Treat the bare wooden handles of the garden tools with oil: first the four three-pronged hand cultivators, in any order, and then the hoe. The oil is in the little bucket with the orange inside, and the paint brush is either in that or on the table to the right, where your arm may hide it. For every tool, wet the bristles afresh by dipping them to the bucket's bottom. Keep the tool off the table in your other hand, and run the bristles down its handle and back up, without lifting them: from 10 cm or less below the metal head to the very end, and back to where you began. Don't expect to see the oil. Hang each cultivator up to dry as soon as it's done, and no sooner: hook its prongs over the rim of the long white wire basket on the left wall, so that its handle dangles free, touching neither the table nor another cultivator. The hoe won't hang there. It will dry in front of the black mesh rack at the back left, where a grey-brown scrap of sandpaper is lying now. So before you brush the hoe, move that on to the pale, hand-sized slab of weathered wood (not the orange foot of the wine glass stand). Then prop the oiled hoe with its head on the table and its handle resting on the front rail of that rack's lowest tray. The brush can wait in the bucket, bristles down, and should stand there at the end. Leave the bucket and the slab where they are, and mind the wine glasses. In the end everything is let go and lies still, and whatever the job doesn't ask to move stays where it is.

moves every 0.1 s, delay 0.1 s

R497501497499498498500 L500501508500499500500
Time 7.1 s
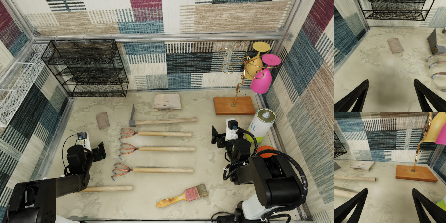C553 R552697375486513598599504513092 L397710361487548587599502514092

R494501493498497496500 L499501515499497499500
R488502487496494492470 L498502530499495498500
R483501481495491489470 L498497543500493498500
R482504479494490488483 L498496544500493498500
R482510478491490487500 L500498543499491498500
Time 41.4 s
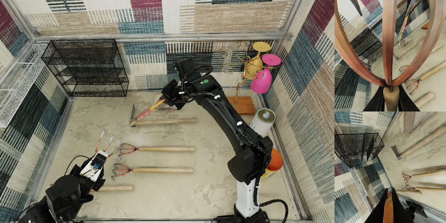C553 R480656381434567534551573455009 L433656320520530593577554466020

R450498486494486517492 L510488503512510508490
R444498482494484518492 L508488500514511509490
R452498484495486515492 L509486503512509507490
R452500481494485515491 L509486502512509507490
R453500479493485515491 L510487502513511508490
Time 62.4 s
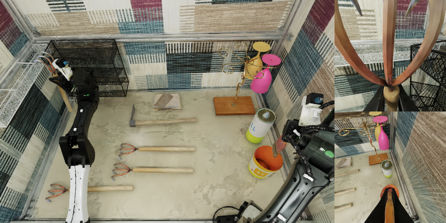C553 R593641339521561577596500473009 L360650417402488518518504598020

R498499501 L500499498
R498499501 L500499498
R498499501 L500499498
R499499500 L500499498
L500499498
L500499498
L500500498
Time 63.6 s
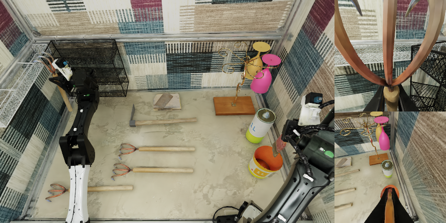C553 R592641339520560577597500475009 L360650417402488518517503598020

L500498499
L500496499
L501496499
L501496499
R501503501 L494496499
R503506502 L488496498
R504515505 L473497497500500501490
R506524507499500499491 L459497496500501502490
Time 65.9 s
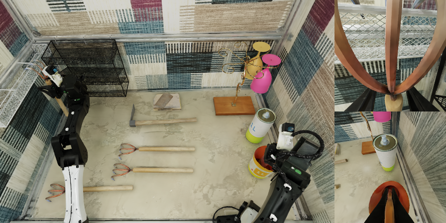C553 R592683341517563576597501477009 L345658416402488516516504599055

R504519500 L519501500501500499500
R503520499500502499491 L533502500
R502515499 L541504497500500497489
R502512499 L543502493501500496489
R501511498 L529502484501500493493
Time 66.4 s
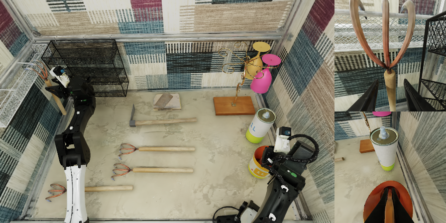C553 R593687341518562577597500477009 L355661417402489518518504598048

R501511497498502501491 L514502478503500491500
R500511496497502501491 L505506474503501488500
R500511496497502502491 L501512473502502487500
R500509496497502502491 L503524471499504484500
R500506496497502502491 L505534470497506482500
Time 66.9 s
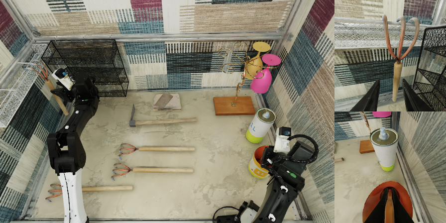C553 R593687341518561577597500477009 L362658407403501523523497597045

R500503496497502502491 L507542467495507479500
R500499496497502502491 L508544463495508477500
R500499496497502502491 L506538470495506482500
R501497497497502501491 L506536468495505482500
R502495499 L506535465495504481500
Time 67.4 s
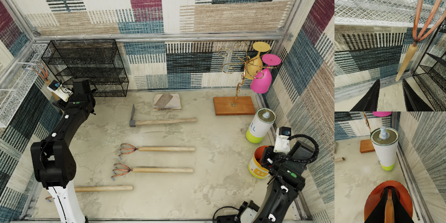C553 R592686341518562576597501477009 L365666396408522533532493594044

R502495499 L505533466494503483500
R502496499 L506530463495500483500
R501498499 L508530461495498483500
R501498499 L509533458493496483500
R502498499 L510534455492495483500
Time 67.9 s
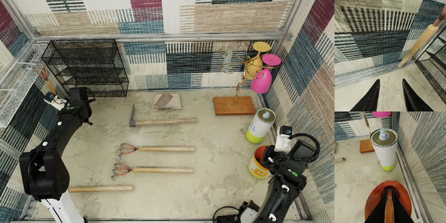C553 R593685340518563576597501476009 L369674383418544536534487593044

R502498500 L511534453492494483500
L512535450491493483500
L512534449491493483500
L513533449491493483500
L513533449490493483500
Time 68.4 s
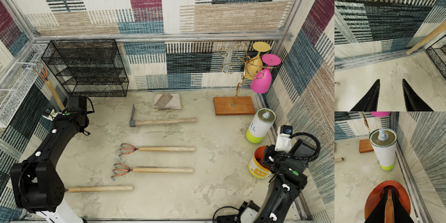C553 R593685340519564575597500475009 L374682368428562530527485595044

L512533448490493482500
L512533448490493482500
L512533447490493483500
L513531448490493482500
L512530447489493481500
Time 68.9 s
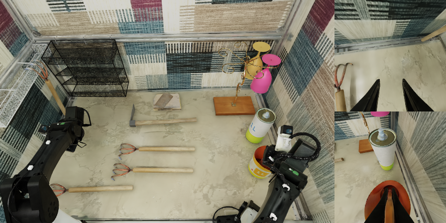C553 R593685340519564575597500475009 L379690352442579523518485597044

L510527452489493483500
L510527450489493482500
L512527448489493481500
L510524452489494483500
L511523451489494482500
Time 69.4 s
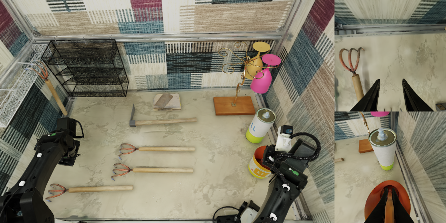C553 R593685340519564575597500475009 L382695337460590516508486599044

L512524450489495481500
L512524452488495482500
L512522455488496483500
L512520460489498484500
L512520461489499486500
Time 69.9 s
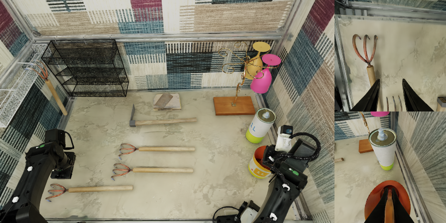C553 R593685340519564575597500475009 L383700325478597511498489599044

L511517464489499487500
L510515469489500489500
L509514472489500490500
L508514473490500492500
L508513473490500492500
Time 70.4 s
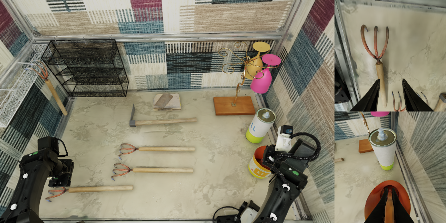C553 R593685340519564575597500475009 L385702318488599508494491599044

L507513474490500493500
L507513474490500493500
L507513475490500493500
L507511478490500494500
L506510480490501495500
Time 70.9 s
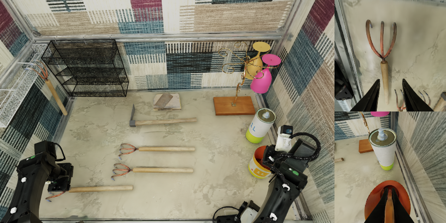C553 R593685340519564575597500475009 L385703315493599508493492599044

L506509482490501496500
L505509482490501496500
L505509482490500496500
L504509482491500497500
L504509485492500497500
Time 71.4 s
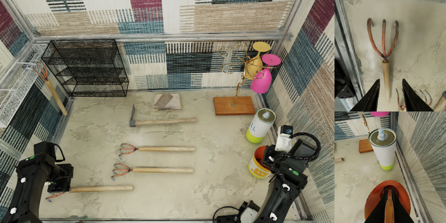C553 R593685340519564575597500475009 L386703314494600506494494600044

L503508489493500498500
L501504494496500499500
L500502497
hold
hold
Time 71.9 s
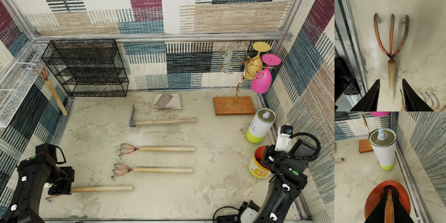C553 R593685340519564575597500475009 L387705311497600500494500600044

hold
hold
hold
L499504501
L499508501
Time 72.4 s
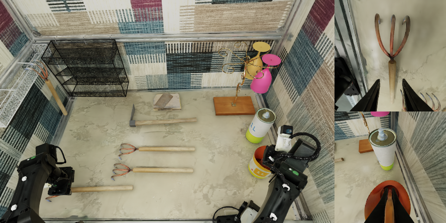C553 R593685340519564575597500475009 L387706311496600499494500600044

L498518502
L497525504
L496531506
L495533509
L494525511503501502500
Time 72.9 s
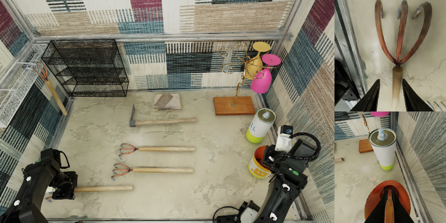C553 R593685340519564575597500475009 L387716309498600497494503600044

L494518511504501502500
L494509511504501502500
L496504510504501502500
L497502507
L498501505
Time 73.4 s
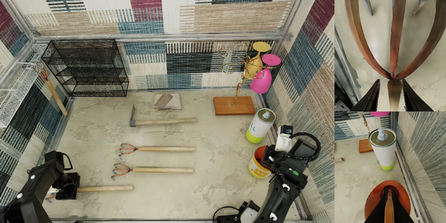C553 R593685340519564575597500475009 L387720310497600498494502600044

L499501504
L499501504
L499501503501500500460
L500500502500500500460
L500500501500500500478
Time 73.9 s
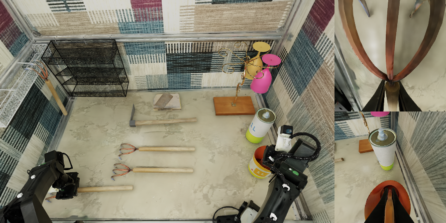C553 R593685340519564575597500475009 L386720311496600499494501600022

L500500501500500500480
L500500501500500500480
L500500501500500500480
R499498499
R498497498
R497490497499500501491
R496485496498500502491
R496478495497500503491 L500492500
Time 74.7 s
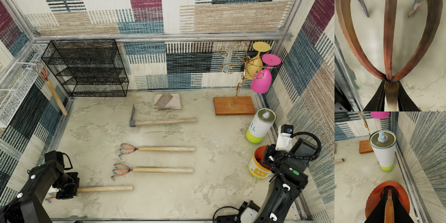C553 R593681341520563575597500475009 L386720311496600499494501600021

R495477494496500503491 L500484500
R494477493495500504491 L500466501501501501490
R494476492495500504491 L501449502
R494475492495500504491 L507443502505506504490
R495475492495500505491 L513445499506510506490
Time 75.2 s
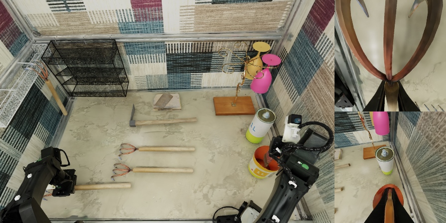C553 R593666341520561576597499475009 L384710313492600502495498600021

R495475492495500505491 L520455495505515508490
R494476492495500505491 L521461494505518510490
R494475491495500504491 L519463497507519512490
R495475491494501504491 L516462500509519513490
R488475497495500506491 L514460502511519514490
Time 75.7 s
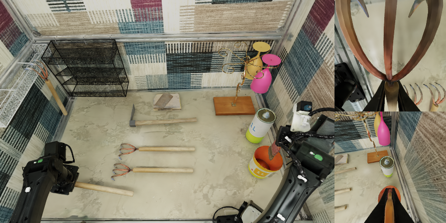C553 R593651342519561577597499476009 L392698312483598510517493598021

R481476503495499508491 L513460503511519514490
R470488508494498512491 L511463503510517513490
R465498510493498514491 L509466503510515512490
R464507510491500516491 L507469503510513512490
R465509511491501516491 L507470503510512511490
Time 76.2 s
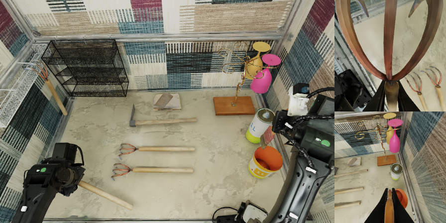C553 R580639348505562578599509486009 L400687313473592527545488589021

R466507512491502516491 L506469504510511511490
R467507512491503515491 L506468505511511510490
R479507507493504511491 L502473505510508508490
R479506508493504511491 L501475504510508508490
R476505510493503512491 L501475505511509509490
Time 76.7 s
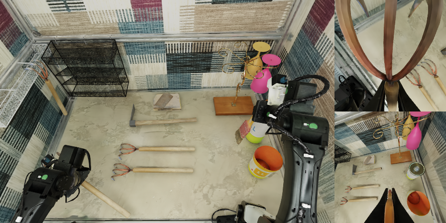C553 R566639355491566574596524490009 L403681313468587536558488580021

R467503514493501513491 L504473506512511510490
R477505510493502510491 L502476506511508507490
R477505510494502510491 L500477507511508507490
R475503512494502511491 L500477507511509508490
R466501516494500512491 L502475509513511509490
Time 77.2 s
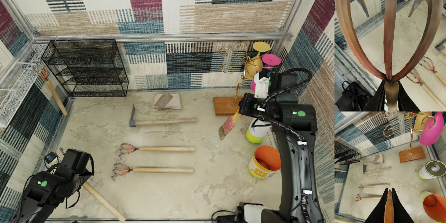C553 R553639361478568570592538493009 L405677313466582545570490571021

R475501514495501510491 L502478508512509507490
R475503513494501510491 L501478509512509507490
R471503512494501511491 L502479510512510508490
R461502514493499513491 L504479511513512509490
R471503511494500510491 L502482509512508507490
